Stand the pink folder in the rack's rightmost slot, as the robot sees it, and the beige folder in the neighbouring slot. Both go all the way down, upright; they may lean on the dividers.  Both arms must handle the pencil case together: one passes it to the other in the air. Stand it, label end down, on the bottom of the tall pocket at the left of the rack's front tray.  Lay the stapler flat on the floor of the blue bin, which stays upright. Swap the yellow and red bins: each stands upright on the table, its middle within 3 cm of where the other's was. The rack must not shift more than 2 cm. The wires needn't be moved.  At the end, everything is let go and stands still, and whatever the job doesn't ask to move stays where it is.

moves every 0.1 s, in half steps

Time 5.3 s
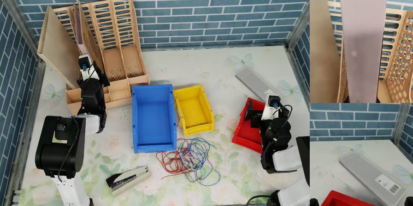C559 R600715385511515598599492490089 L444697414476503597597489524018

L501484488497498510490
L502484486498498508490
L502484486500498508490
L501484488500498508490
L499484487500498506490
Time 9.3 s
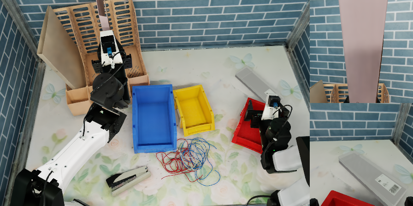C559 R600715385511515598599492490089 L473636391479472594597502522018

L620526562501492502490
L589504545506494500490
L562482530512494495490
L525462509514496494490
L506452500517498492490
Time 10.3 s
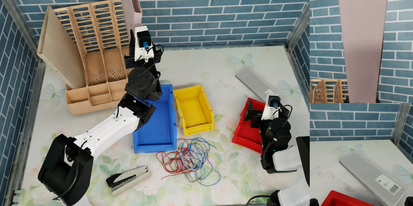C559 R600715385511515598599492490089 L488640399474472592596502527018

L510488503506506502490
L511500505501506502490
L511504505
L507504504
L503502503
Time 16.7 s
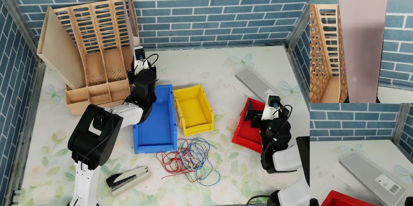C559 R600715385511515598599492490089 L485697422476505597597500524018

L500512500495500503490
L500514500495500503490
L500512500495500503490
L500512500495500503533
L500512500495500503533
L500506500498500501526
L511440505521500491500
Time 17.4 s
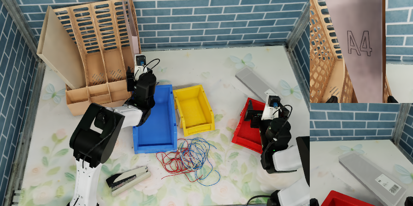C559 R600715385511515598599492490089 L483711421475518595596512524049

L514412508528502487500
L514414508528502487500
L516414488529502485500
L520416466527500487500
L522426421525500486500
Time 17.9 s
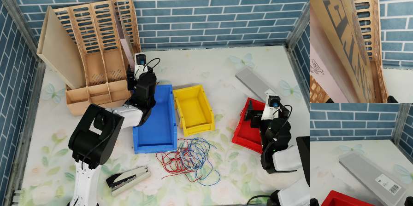C559 R600715385511515598599492490089 L484706419474514596596510524049

L524438382520502487500
L483450379519502484500
L439454398520500479500
L388458424522498473500
L361462439523500469500
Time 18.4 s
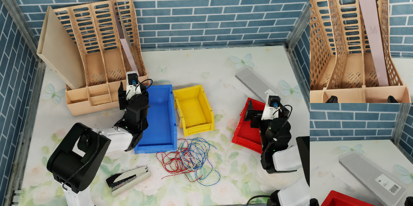C559 R600715385511515598599492490089 L475704397475514596597508524049

L355466446524504467500
L365466446524512467500
L378468446524516467500
L384470447523520469500
L392472448523522471500
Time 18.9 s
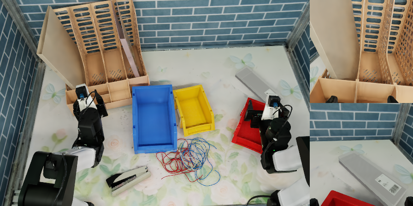C559 R600715385511515598599492490089 L439704385472514595595492530049

L396474449522524473500
L430474460520524479500
L464472473521526483500
L505470489520526489500
L520470495518522495500
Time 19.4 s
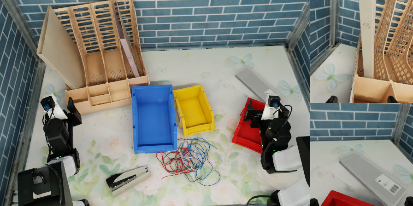C559 R600715385511515598599492490089 L423705378478514596595480525049

L521470498518516497500
L516470496515510498500
L511472497515506498500
L507474496515504498500
L505474495513504499500
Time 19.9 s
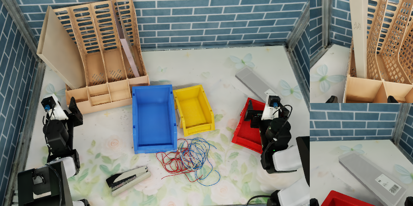C559 R600715385511515598599492490089 L425704378483512598596478520049

L503476497510502501500
L500480500508502502500
L500488500
hold
hold
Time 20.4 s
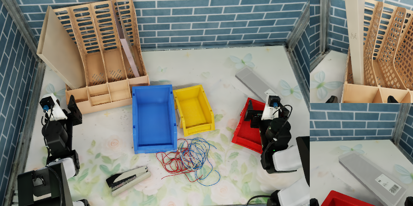C559 R600715385511515598599492490089 L425700378484507598596478517049

L500506500
L500506500
L500506500
L500506500
L500506500
L500504500
L500504500
L500504500
L492504521499500498500
L486504542
L474502588502504494500
L464488625506506493500
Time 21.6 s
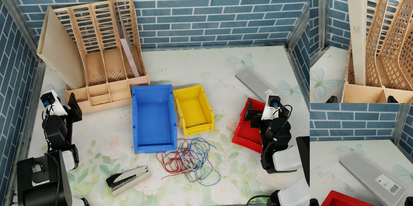C559 R600715385511515598599492490089 L423704386484511598596476518049

L465478629510508494500
L473476615509508496500
L485480585507506498500
L490490568
L496500545
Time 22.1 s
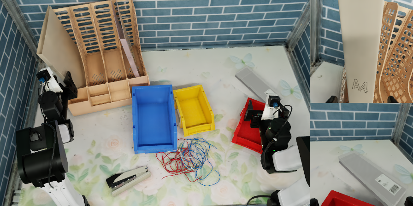C559 R600715385511515598599492490089 L418701405487506599596474514049

L502506532
L503506519
L503504513
L501502513
L503502513
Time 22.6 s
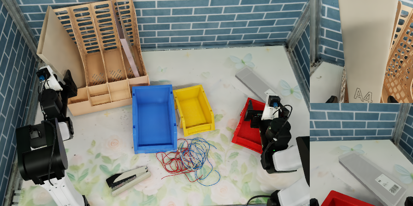C559 R600715385511515598599492490089 L417702407487507599595474515049

L503500511499502498460
L502502509499502498460
L503502505499502498469
L501502504499500498481
L499504502499498498481
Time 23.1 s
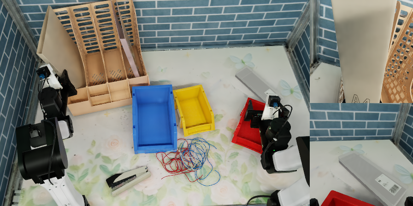C559 R600715385511515598599492490089 L417702408488507599596474514021

L499504502501498498481
hold
hold
L500490500504500499490
L500476500510500501490
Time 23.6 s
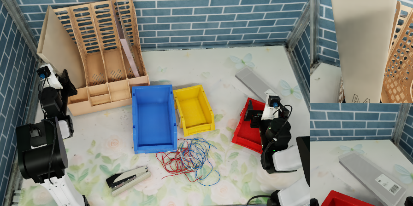C559 R600715385511515598599492490089 L417702408488507599596474514021

L509442498516496511490
L518410495523492523490
L516434494513492520490
L510458492506496516490
L503460490506498514490
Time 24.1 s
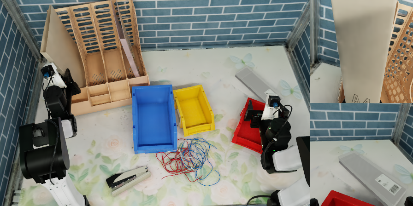C559 R600715385511515598599492490089 L419701409485507599596476517021

L501458490507498512490
L501458490507500512490
L501460490507500512490
L501460490509500513490
L501460490509500513490
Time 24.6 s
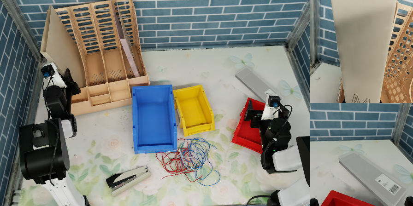C559 R600715385511515598599492490089 L420701408484508598596477517021

L500462492509500513490
L500464494509500511490
L499468496511500507490
L499472496509500505490
L499478498508500502490
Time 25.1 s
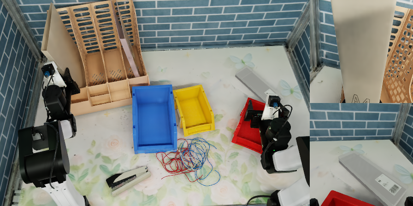C559 R600715385511515598599492490089 L420698407484507599597481517021

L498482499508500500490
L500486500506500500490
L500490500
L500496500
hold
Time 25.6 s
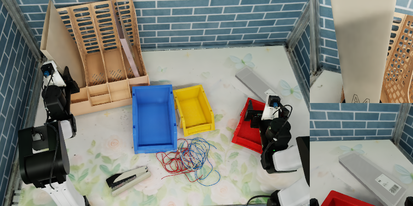C559 R600715385511515598599492490089 L420696407484504599597482516021

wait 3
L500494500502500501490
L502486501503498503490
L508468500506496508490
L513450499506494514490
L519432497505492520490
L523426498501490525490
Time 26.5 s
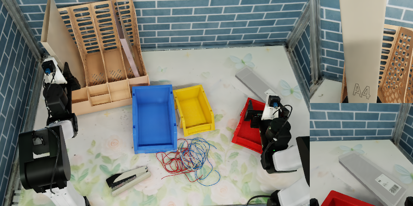C559 R600715385511515598599492490089 L422686406482496598598486517020

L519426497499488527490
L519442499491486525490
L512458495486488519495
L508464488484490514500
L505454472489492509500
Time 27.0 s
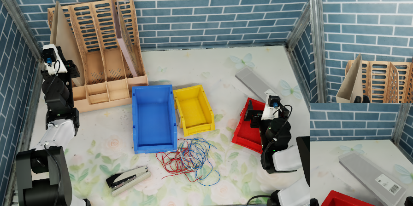C559 R600715385511515598599492490089 L426661401478479595598497521000

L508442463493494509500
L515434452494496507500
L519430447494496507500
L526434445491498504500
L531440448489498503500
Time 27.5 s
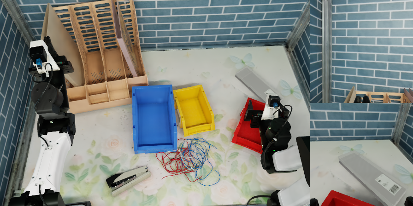C559 R600715385511515598599492490089 L431633384478461590597498523000

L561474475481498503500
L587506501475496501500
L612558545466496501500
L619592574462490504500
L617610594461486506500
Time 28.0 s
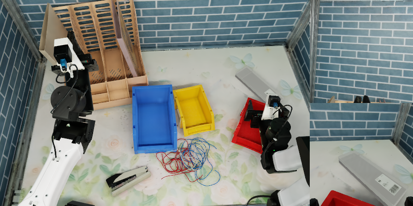C559 R600715385511515598599492490089 L454625380483459589598495517000

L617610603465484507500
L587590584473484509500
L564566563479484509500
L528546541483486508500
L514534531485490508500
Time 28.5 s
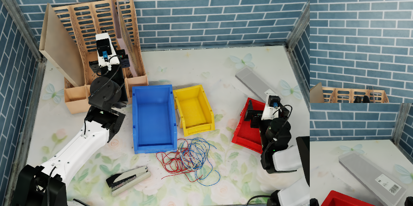C559 R600715385511515598599492490089 L468634389478464591597495522000

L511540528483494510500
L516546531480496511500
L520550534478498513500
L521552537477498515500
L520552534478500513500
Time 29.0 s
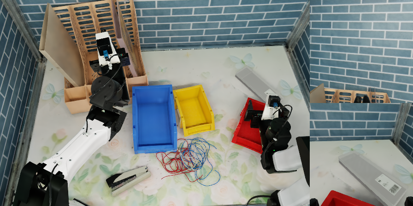C559 R600715385511515598599492490089 L468635391476464590597496524000

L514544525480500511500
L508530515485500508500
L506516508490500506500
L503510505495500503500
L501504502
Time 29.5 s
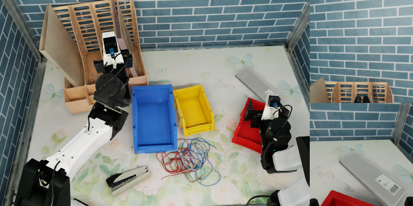C559 R600715385511515598599492490089 L470639393477470593597502524000

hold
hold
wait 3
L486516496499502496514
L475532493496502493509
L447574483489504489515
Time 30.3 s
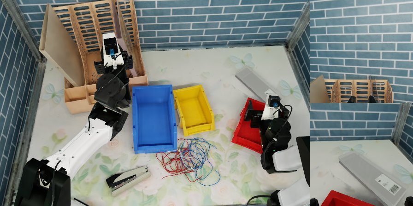C559 R600715385511515598599492490089 L469643393477473594597502524012

L422604474486506482507
L404618465485508477514
L406618466487510472509
L414620466488514470514
L418622467488516470510
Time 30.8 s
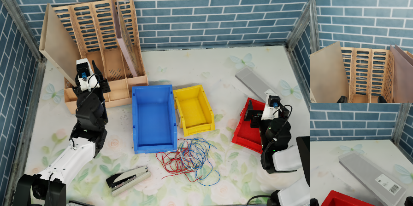C559 R600715385511515598599492490089 L448669388474489596596495526032

L422622468488518470514
L422616466490518468509
L428608468494518469511
L434606469496518470507
L454586477497518474500
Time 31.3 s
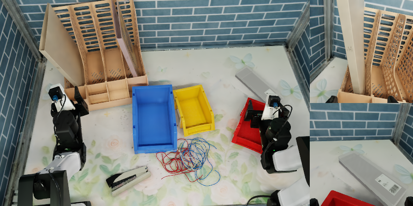C559 R600715385511515598599492490089 L428697382475508596595482526050

L474560482501518480500
L497514489509516488500
L506494493512512493500
L510488492510508494500
L505492491507504496500
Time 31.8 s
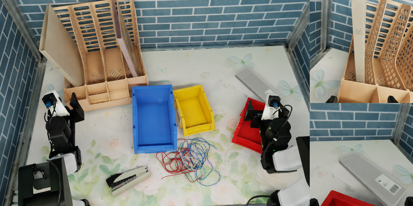C559 R600715385511515598599492490089 L426702381481509598595476520050

L503496490505502497500
L501496490
L498498491
L498496493
L499494498
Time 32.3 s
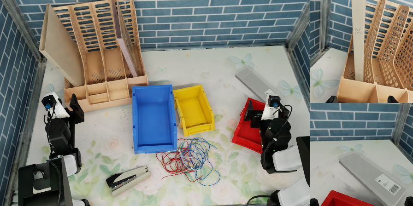C559 R600715385511515598599492490089 L426702380482508598595475519050

L501494498
L500496500
hold
hold
hold
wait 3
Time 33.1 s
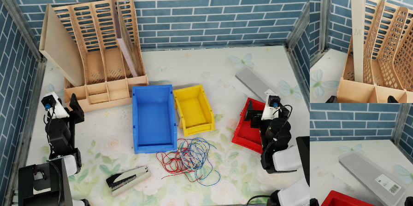C559 R600715385511515598599492490089 L426701380482507598595474519050

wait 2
L494500521
L488500542500502500500
L476498589499504502500
L467498628499506502500
L468496632501508502500
L476502618499508504500
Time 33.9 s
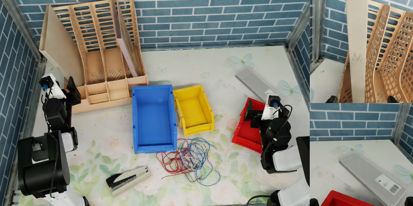C559 R600715385511515598599492490089 L421699399484505599595474517050

L485512585495506503500
L490520568493504502500
L494526544491502502500
L498528531492502500500
L501528519492502500500
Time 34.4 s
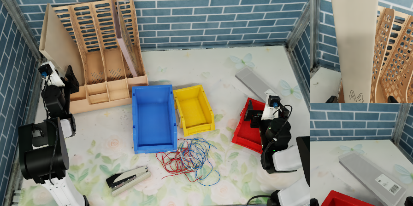C559 R600715385511515598599492490089 L419699409485504599595475515050

L502524515492502500500
L503522513494502500500
L503522513494502500500
L503520513494502500460
L503520513494502500460
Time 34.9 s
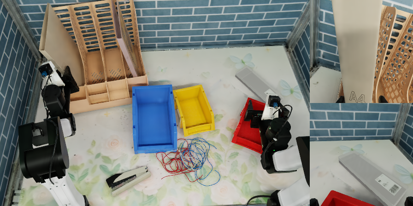C559 R600715385511515598599492490089 L419699410485505599595475516026

L504518509494502500469
L502516507494502500481
L501516504494500500481
L501516502494500500481
L500516500
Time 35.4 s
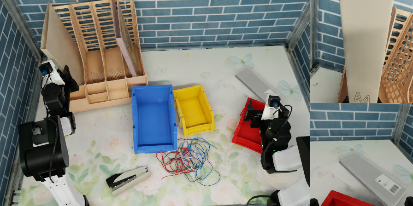C559 R600715385511515598599492490089 L418699411486505599596475515020

L501516498
L501502498501500502490
L500490500507500504490
L505456495513498512490
L512422493517494521490
L512448493509494519490
L508472492500496515490
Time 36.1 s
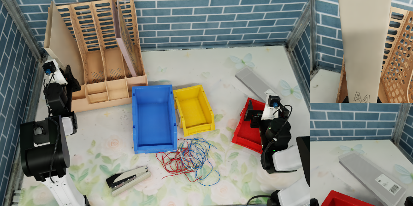C559 R600715385511515598599492490089 L420699411486505599597481515020

L501474490502496507490
L496474491503496505490
L496474491503496503490
L496474491503496503490
L496474491503496503490
L497474489503496503490
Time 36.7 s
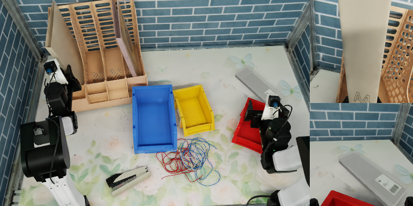C559 R600715385511515598599492490089 L421699411486506599597482515020

L496476491505496504490
L496478493506496502490
L497480495508496502490
L497480495508498502490
L499480496508498502490
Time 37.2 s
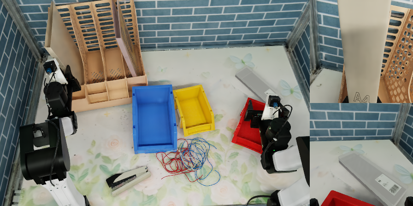C559 R600715385511515598599492490089 L420698410484507598597483517020

L499482498508500500490
L500482500508500500490
L502482501508502500490
L502482501508502500490
L501482502508502500490
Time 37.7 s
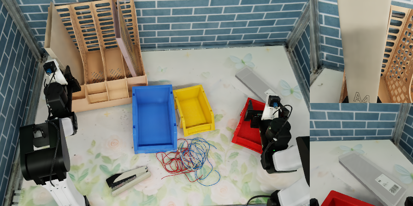C559 R600715385511515598599492490089 L420698410483507598597483518020

L501482502506502500490
L501482502506502500490
L501482502506502500490
L503484503506502500490
L501486502
L501490502
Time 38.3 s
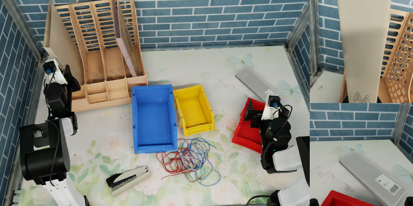C559 R600715385511515598599492490089 L420697410483504598597483517020

L501492502
L501496502
L501496502
L501496502
L501496502
L499496502
L499496502
hold
